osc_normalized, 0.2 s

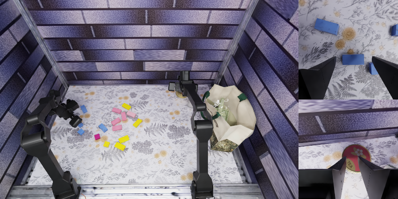R 629 -296 103, 73 -9 -68, -13 -99 0, 23. L 402 386 57, 24 -23 -94, -64 -77 2, 75. Camera -129 -65 888, 64 0 -77, -1 -100 0

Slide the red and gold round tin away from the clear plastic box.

[0.130, -0.139, -0.185, 0.005, 0.005, -0.014, 0.60, -0.001, -0.005, -0.007, -0.006, 0.001, 0.009, -0.75]
